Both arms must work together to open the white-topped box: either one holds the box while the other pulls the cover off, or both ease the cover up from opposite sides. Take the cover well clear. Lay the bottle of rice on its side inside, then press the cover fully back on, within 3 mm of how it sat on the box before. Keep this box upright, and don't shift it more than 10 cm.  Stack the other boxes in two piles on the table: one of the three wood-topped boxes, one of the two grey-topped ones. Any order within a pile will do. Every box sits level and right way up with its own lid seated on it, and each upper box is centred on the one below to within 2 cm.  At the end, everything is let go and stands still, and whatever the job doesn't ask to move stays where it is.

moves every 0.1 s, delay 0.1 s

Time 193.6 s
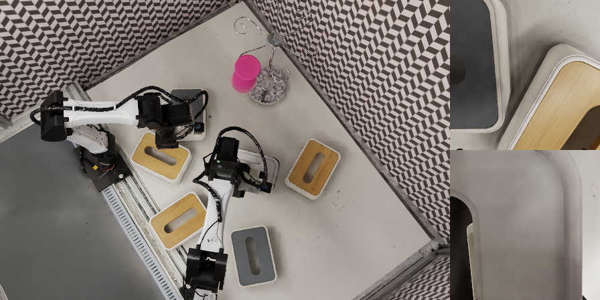C575 R512815305534594504474513404050 L454816341513599500504500400068

R502496501499502496500
R502496501499501496500
R502496501499501496500
R502496501499501496500
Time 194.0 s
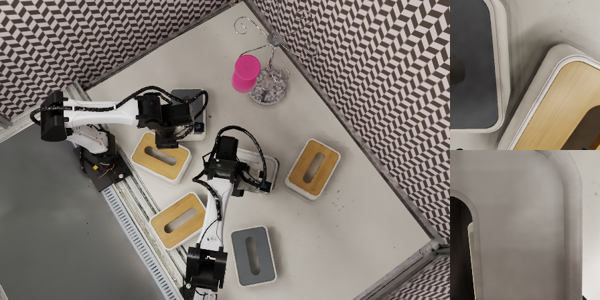C575 R511815305534594503474513404050 L454816341513599500504500400068

R502496501499501497500
R502498500
R502499499
hold
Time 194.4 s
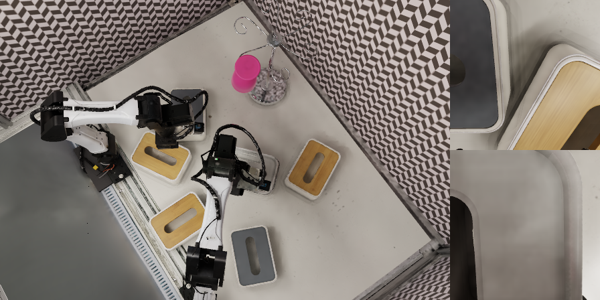C575 R512814305537593503474513404050 L454816341513599500504500400068

hold
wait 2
R500505501501500500500
R500509501502500500500
R500513501503500499500
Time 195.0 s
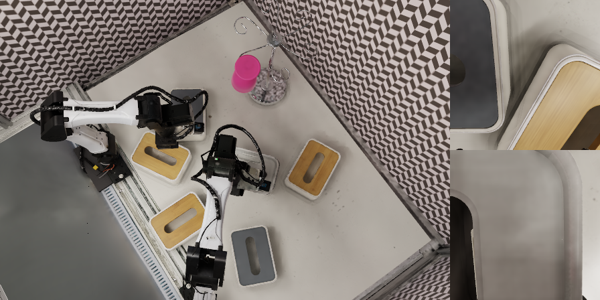C575 R512814305537593502473513404050 L454816341513599500504500400068

R500516500504500499500
R500513502505500499500
R500509504507500499500
R501503508509499497500
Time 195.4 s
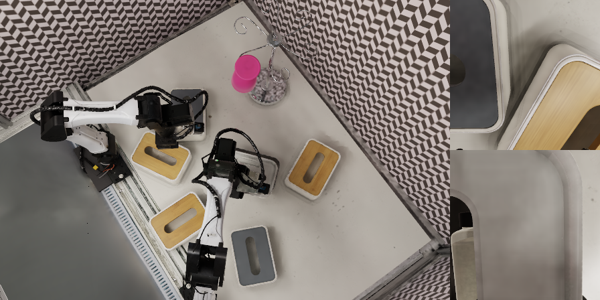C575 R512821304537593500473511404050 L454816341513599500504500400068

R502499509510499495500
R502496510511499494500
R503495509510499493500
R506494507508500495500
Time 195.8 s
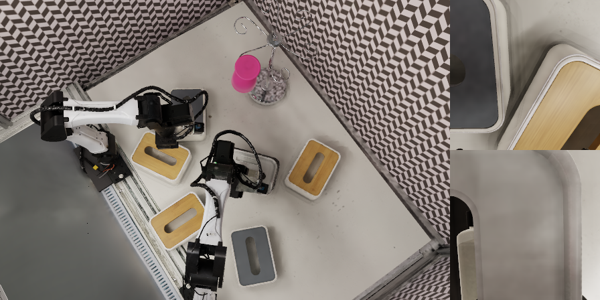C575 R512823306540592505474517405050 L454816341513599500504500400068

R510492505505500497500
R513491504504500499500
R514491504503500500500
R513491505502499502500
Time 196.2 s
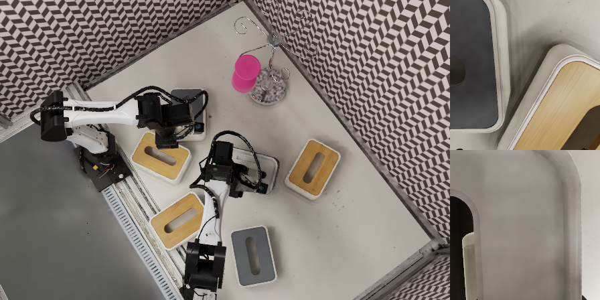C575 R513824307542590508475520405050 L454816341513599500504500400068

R511492506500499505500
R507496506497498507500
R505500506496499508500
R502503504495498509500
